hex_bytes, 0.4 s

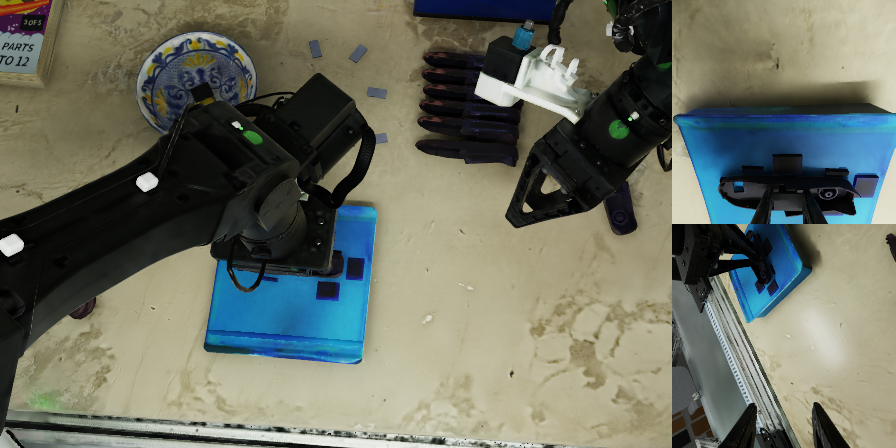R 134 722 250, -56 76 -33, 51 63 59, 39. L -76 814 234, 7 100 0, 99 -7 -13, 18. Camera 860, -4 95 31, 100 4 0

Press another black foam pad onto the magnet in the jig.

80080080080080080095B7FE8078077F37F4800FFF
